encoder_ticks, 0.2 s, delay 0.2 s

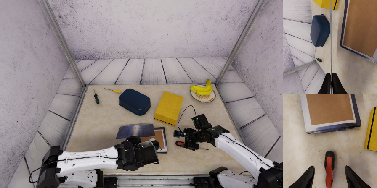R joints 20 65 38 -42 -21 -59, 207 -167 82, 20 44 -87, 98 -16 15, 55. L joints -78 71 55 -60 -53 14, 180 105 186, 81 1 -58, -58 -7 -81, 1. Camera -130 58 880, 66 1 -75, 0 -100 -2
2273,2792,2481,1568,1811,1373,55,1161,2857,2674,1362,1449,2204,1

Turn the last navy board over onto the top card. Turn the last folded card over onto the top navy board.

2059,2899,2482,1526,1626,1186,56,1071,3068,2732,1419,1406,2103,0
